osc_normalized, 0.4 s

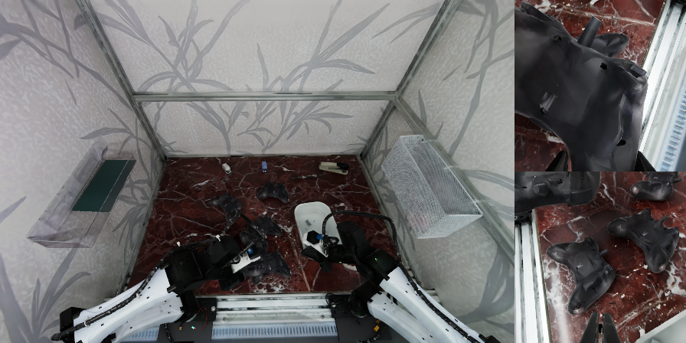R 148 -111 154, 22 78 -59, 94 -33 -8, 2. L 93 110 175, 17 -49 -85, -93 -36 2, 51. Camera -82 64 912, 62 -2 -79, -2 -100 0

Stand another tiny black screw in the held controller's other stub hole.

[-0.155, 0.206, 0.154, 0.430, -0.157, 0.076, 1.00, 0.000, 0.000, 0.000, 0.000, 0.000, 0.000, 0.79]
